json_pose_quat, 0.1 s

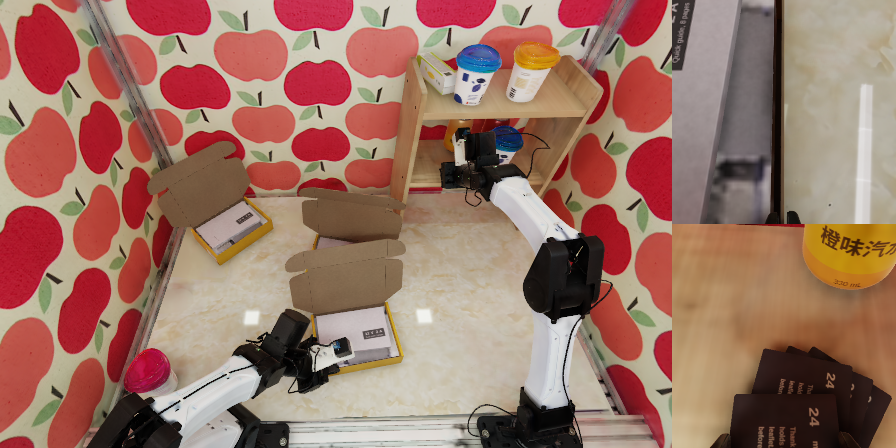R 593 -236 228, 78 2 -63, 4 -100 2, 52. L 138 104 50, 11 -68 -72, -99 -15 0, 3. Camera -132 100 888, 64 -1 -77, -3 -100 -1
{"right": {"position": [0.593, -0.236, 0.228], "rotation": [0.000, 0.902, 0.023, 0.431], "gripper": 0.052}, "left": {"position": [0.138, 0.104, 0.050], "rotation": [0.241, 0.704, -0.605, 0.283], "gripper": 0.003}}

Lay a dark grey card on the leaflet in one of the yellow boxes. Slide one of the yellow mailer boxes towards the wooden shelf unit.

{"right": {"position": [0.545, -0.239, 0.257], "rotation": [-0.003, 0.894, 0.022, 0.448], "gripper": 0.048}, "left": {"position": [0.158, 0.068, 0.075], "rotation": [0.250, 0.679, -0.601, 0.340], "gripper": 0.000}}
